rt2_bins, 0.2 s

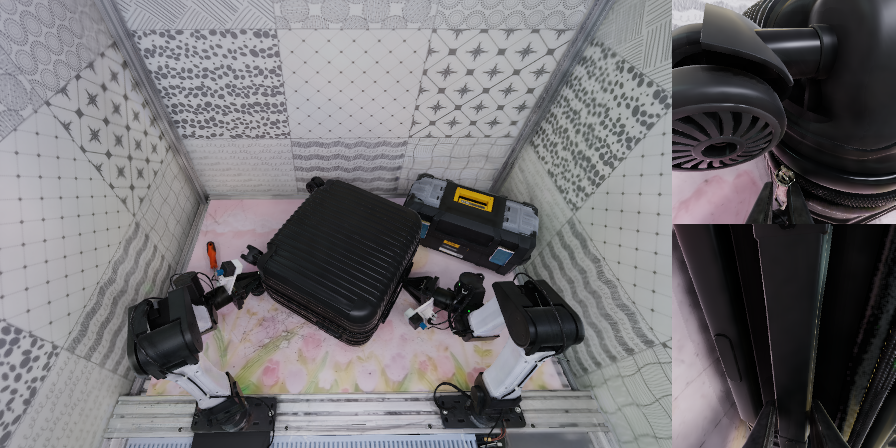R 319 -160 76, 56 79 -25, 15 20 97, 22. L 332 284 106, 64 -75 -15, -76 -65 2, 8. Camera -104 58 895, 62 -1 -78, -1 -100 0

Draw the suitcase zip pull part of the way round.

0 128 128 128 128 128 128 255 124 127 128 129 132 131 251
